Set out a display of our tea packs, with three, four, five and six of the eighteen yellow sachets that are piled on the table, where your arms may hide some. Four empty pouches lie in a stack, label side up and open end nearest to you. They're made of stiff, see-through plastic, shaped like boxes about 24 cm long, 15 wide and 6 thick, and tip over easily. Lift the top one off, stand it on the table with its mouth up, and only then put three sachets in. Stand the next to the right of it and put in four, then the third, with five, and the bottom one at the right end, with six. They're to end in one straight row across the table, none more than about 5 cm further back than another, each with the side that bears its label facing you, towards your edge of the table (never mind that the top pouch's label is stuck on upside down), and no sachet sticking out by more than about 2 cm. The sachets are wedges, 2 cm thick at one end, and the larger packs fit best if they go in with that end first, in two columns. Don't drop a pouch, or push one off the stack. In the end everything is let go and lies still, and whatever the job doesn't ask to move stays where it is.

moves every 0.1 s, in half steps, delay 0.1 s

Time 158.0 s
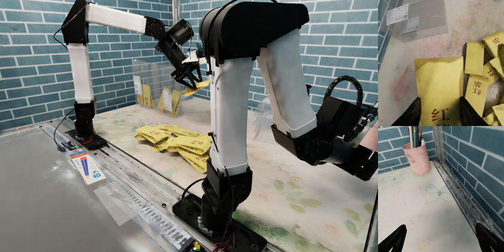C523 R607568376578537550549511414093 L511544459565575489456526414050

L507382560499474429490
L505378561501476428490
L501374562502476426490
L498372562502476426490
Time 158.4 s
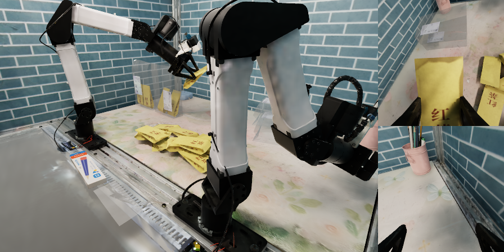C523 R607568376578537550549511414093 L509534469584553499477534409050

L495368562504476425490
L490364562505476427490
L481362562505476427490
L470360561506474425490
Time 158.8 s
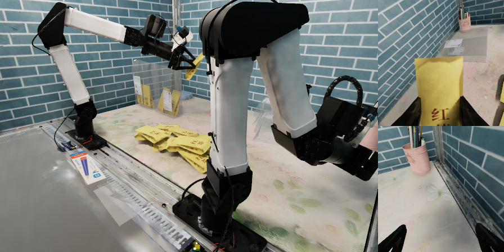C523 R607568376578537550549511414093 L508526477594534508495536407050

L461362561506474425490
L452366562505474427490
L443368562503474428490
L451386544506480439490
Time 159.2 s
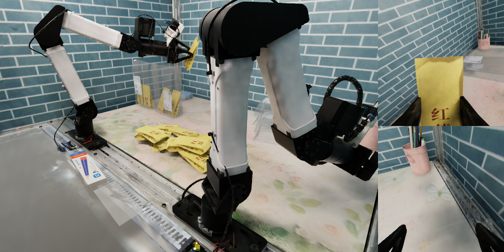C523 R607568376578537550549511414093 L503515489597507523519533408050

L442394541504478444490
L434402546504476446490
L431412549503474451490
L425424554500472453490
